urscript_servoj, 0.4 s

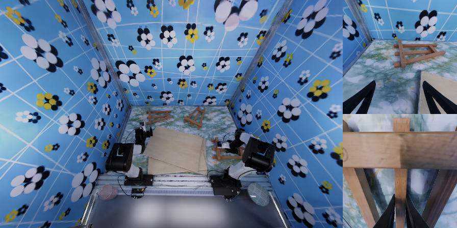R joints -25 93 47 -48 -6 -106, 217 -388 17, -2 13 -99, 99 -17 -4, 19. L joints -1 89 20 47 -4 -2, 385 308 99, 93 5 -38, 5 -100 0, 92. Camera -114 48 905, 64 3 -77, 1 -100 -3
servoj([-0.4441, 1.6296, 0.8228, -0.8427, -0.1094, -1.8577]) # right
rq_move(204) # right
servoj([-0.0102, 1.5452, 0.3504, 0.8248, -0.0657, -0.0300]) # left
rq_move(0) # left

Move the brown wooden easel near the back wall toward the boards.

servoj([-0.4452, 1.6199, 0.8412, -0.8840, -0.1350, -1.8637]) # right
rq_move(124) # right
servoj([-0.1562, 1.7498, 0.8179, 0.3483, -0.1808, -0.1506]) # left
rq_move(123) # left
